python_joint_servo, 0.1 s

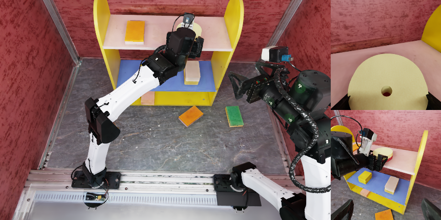R joints 19 50 93 -52 -6 0, 209 -210 501, 89 42 -17, 42 -91 0, 90. L joints -48 115 126 -25 -34 -7, 444 -59 427, 95 -23 -20, -24 -97 -2, 81. Camera -191 22 923, 53 -1 -85, 2 -100 2
right.servo_j([0.340, 0.876, 1.617, -0.908, -0.107, -0.001])
right.gripper.move(0.090)
left.servo_j([-0.840, 2.003, 2.205, -0.435, -0.593, -0.118])
left.gripper.move(0.081)

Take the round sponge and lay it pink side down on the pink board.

right.servo_j([0.343, 0.872, 1.604, -0.904, -0.097, -0.001])
right.gripper.move(0.091)
left.servo_j([-0.840, 2.002, 2.205, -0.435, -0.593, -0.115])
left.gripper.move(0.080)
